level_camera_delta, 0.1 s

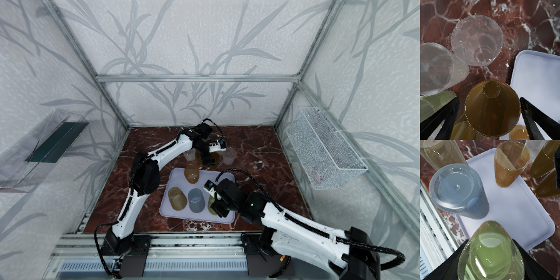R 29 679 209, -46 82 34, 58 -1 81, 66. L 18 704 455, 48 88 7, 11 2 -99, 95. Camera 799, 0 77 64, 100 0 0

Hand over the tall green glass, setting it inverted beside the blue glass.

R498505502501500502487 L503516497499498501500
